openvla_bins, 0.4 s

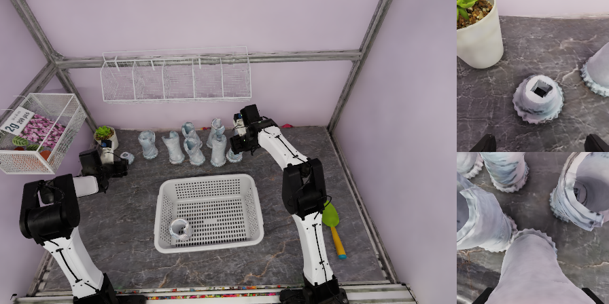R 49 -22 1000, -27 22 94, 91 -24 32, 61. L -461 43 1019, -2 -28 96, 100 1 2, 67. Camera 876, -1 -64 -77

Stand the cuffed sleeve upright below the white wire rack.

127 129 127 128 128 129 58 128 129 128 127 128 128 190
